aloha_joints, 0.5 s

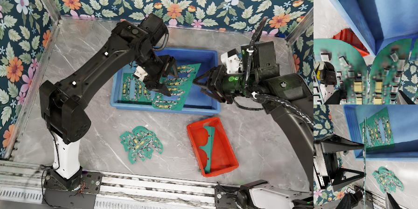R joints 21 80 80 -52 -32 50, 298 -96 266, 29 67 -68, -18 -66 -73, 39. L joints -31 118 115 -73 39 -108, 324 -10 203, -17 -62 -76, 95 -30 3, 68. Camera -10 16 824, 38 2 -92, 10 -99 2
[-0.533, 2.054, 2.003, -1.280, 0.687, -1.887, 0.72, 0.364, 1.393, 1.401, -0.909, -0.562, 0.873, 0.41]

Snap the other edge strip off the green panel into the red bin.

[-0.533, 2.054, 2.003, -1.280, 0.687, -1.887, 0.68, 0.447, 1.474, 1.417, -0.798, -0.525, 0.965, 0.40]
